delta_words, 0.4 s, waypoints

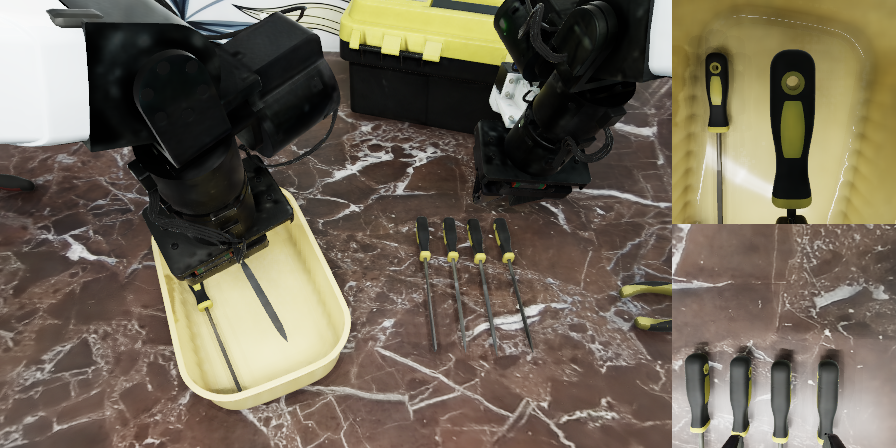R 173 399 361, -10 96 25, 99 10 0, 38. L -99 368 266, -5 96 27, 85 -10 51, 3. Camera 481, -1 78 63, 100 1 0

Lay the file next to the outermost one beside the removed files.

R left 46 up 36 near 19 tipnear 2 ccw 3 tipleft 12 open 1 L right 36 up 16 near 5 tipaway 3 cw 7 tipright 12 close 3
